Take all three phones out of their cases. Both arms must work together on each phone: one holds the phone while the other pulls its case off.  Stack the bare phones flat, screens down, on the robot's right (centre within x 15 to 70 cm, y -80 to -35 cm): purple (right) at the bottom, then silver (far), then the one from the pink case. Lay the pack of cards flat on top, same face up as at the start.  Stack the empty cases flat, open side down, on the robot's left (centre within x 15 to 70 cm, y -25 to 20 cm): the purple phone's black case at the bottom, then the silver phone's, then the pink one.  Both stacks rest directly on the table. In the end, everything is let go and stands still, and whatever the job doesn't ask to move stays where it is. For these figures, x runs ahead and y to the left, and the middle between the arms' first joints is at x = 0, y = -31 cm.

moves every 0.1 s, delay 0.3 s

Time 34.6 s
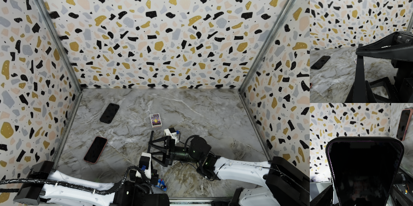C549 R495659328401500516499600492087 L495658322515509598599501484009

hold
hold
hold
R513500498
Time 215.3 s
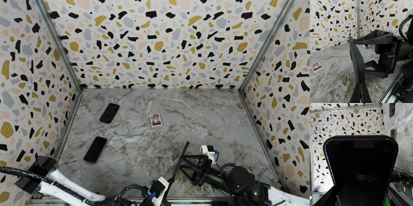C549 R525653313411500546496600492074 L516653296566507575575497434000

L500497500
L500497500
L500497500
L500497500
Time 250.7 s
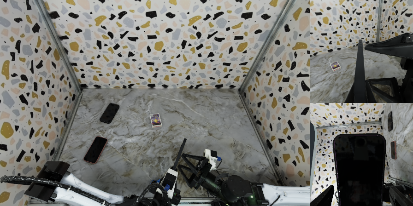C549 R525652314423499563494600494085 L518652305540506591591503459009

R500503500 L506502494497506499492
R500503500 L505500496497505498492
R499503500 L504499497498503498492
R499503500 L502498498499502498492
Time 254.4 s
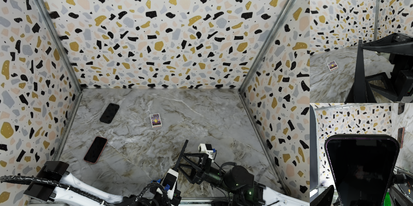C549 R525652314410491543489599497085 L520652304544507589590502456009

R500501501499501500495
R500501501500501500495
R500500500500500500495
R500500500500500500495
R500500500500500500495
R500500500500500500495
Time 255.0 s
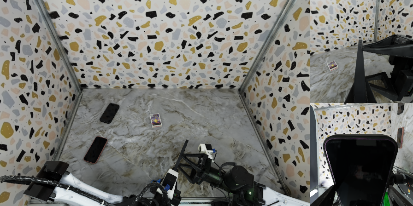C549 R525653314410492544489599497079 L520652304544507589590502456009

R499501500500500499495
R499501500500500499495
R500501500500500499495
R500501500500500499508
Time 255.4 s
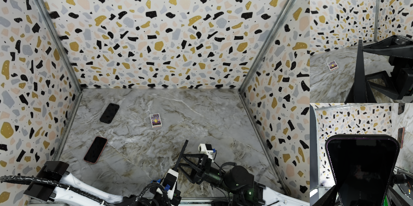C549 R525652314410491543489599497074 L520652304544507589590502456009

hold
hold
hold
hold
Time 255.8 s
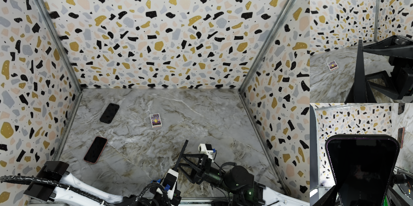C549 R525652314410491543489599497074 L520652304544507589590502456009

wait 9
R500501500500500500506
hold
hold
hold
hold
hold
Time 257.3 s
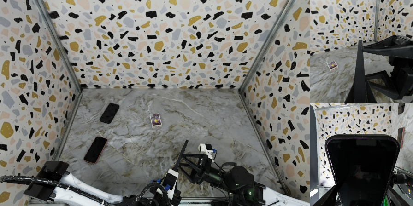C549 R525652314410491543489599497074 L520652304544507589590502455009

hold
hold
hold
R500501500500500500504
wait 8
R500501500500500500490
R500501500
R500500500
hold
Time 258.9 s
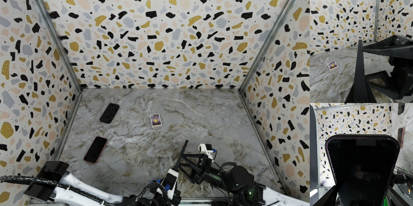C549 R525652314410491543489599497074 L520652304544507589590502455009

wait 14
L500500500499500500522
L500500500500500500522
L501500500500500500516
R500489500501500503490 L502501499
R501481499502500506490 L502502499
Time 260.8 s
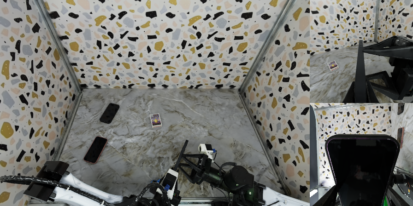C549 R525654314410493544491599496074 L519652305544507590590502456021

R501481499502500506490 L502503499
R501481500502500506490 L502503499
R501482500502500506490 L502503499
R500483500502500506490 L502503499
R500485499502500505490 L502503499
R500488500501500504490 L502502499
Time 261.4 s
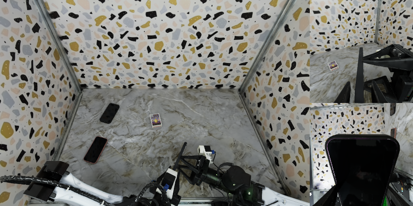C549 R524657314410497544494600494074 L519652305543507590590500457029

R501493500 L501502499
hold
R500502500
R500504501
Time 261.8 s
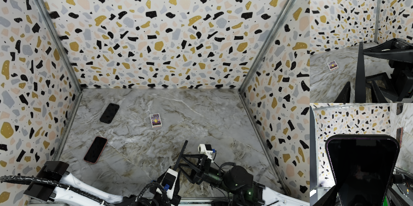C549 R525653314410492544489599497074 L519652305544507590590501456029

R500503501
R500502501
R500503501
R500503500
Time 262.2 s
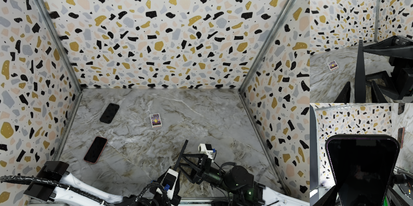C549 R525652314410491544489599497074 L519652305544507590590502456029

R500502500
R500502500
R500503500
R500502500
R503503507 L499500497
R506504515 L497499494
R509504519 L496499490
R507504517500497499490 L493499490
R501504505500494499490 L486498492496502494500
R497502496500493500490 L479497494493505490500
R496499491501493501490 L473495495489509485500
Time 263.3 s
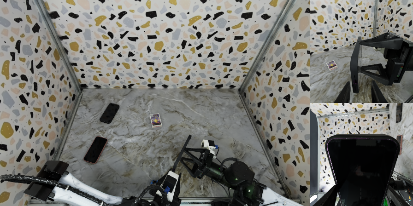C549 R528653321413492549489599497074 L520652302546508589589502454029

R497498493501494501490 L472498494487511484500
R498498495501496501490 L476505493487513485500
R498498495501497501490 L480509491487514486500
R499498497 L482513491487515486500
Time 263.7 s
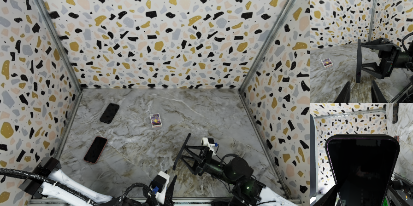C549 R528655323412495547491599495074 L514648299552509585585488449029

L484511490486515485500
L485510489486515485500
L487510488485515484500
R497502495501497500490 L488512487485516484500
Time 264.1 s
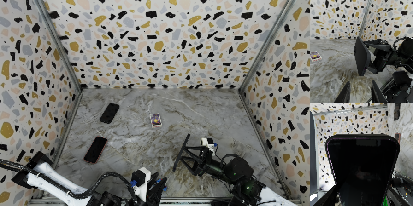C549 R528654322411494545490599495074 L506648297565510575574468440029

R493503491501494499490 L489513487485516485500
R490503487501492498490 L490513486485516485500
R488505484501491497490 L492513485485516485500
R488505484501490497490 L493514484485517485500
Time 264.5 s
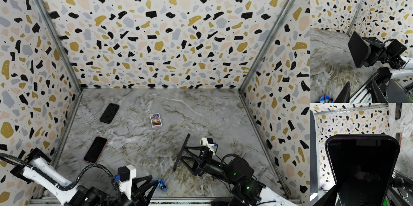C549 R528653322410492544490599496074 L500649295577508563557447437029

R488503485502491497490 L493513484484517484500
R488501485503491497490 L500509491482516487500
R488499483503490498490 L506507498479515490500
R489497484504490499490 L511506503478515493500
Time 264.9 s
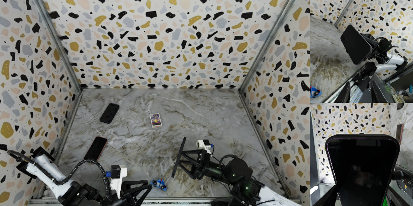C549 R524654317407494535491599495074 L496652292587503549538431438029

R489494484504491499490 L514509499477519494500
R488493484504491499490 L515507493476523494500
R488491483504490500490 L516504489476526493500
R488491485504491500490 L516502487475527492500
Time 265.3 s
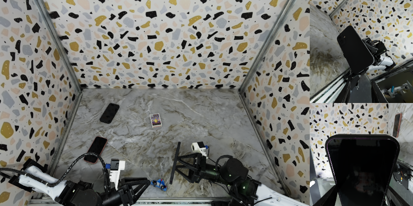C549 R521657313403497526496600493074 L496653296590502544526417450029

R489492485504491500490 L517499485475528491500
R492492489504493500490 L515498481482524492500
R493491490504494500490 L514494481485523491500
R493491490504494501490 L512490483487521489500
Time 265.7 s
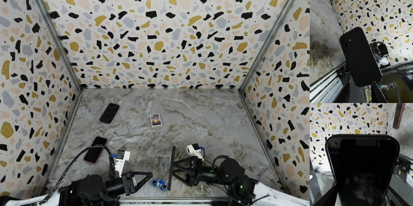C549 R517657308401499516498600494074 L498656301594507534518407469029

R492492490504494500490 L510492493487516490500
R494493492503496500490 L508493492491513491500
R494493493503496501490 L507492491493513491500
R494493493503496501490 L506490494493512491500
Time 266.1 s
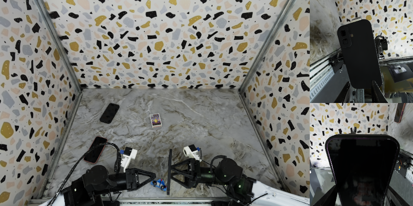C549 R515657305400500510499600495074 L501657300598509518512402484029

R493494493503495500490 L506492499491510491500
R493493492503495500490 L506494499491510492500
R495491494503496501490 L504493495495509492500
R497492496503498501490 L502491494499507493500
